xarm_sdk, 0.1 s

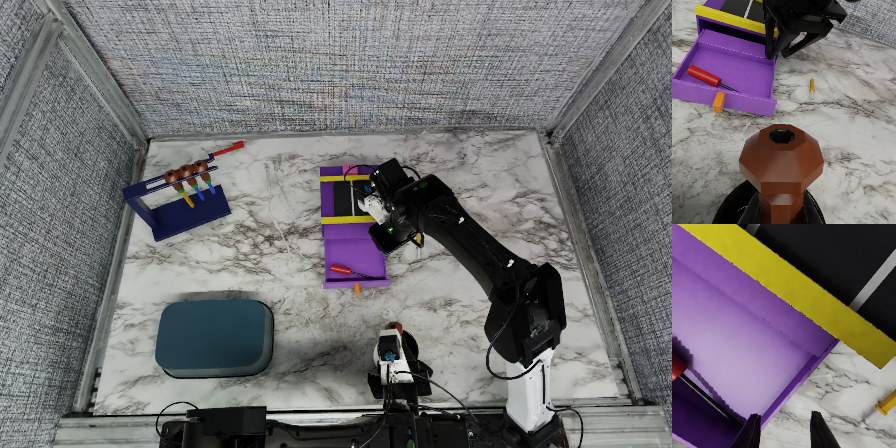R 387 -65 88, 7 17 -98, 58 -81 -10, 28. L 157 -67 135, 90 -9 -43, 3 -96 27, 20. Camera 32 49 914, 44 -1 -90, -2 -100 0
right.set_servo_cartesian([387.1, -65.2, 87.8, -174.4, -8.9, 34.6])
right.set_gripper_position(254)
left.set_servo_cartesian([157.3, -67.0, 134.9, 148.3, -59.5, 29.8])
left.set_gripper_position(180)

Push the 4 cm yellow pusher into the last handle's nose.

right.set_servo_cartesian([399.6, -103.7, 91.0, -176.2, -3.8, 20.2])
right.set_gripper_position(260)
left.set_servo_cartesian([157.4, -67.0, 135.1, 148.1, -59.5, 30.0])
left.set_gripper_position(0)
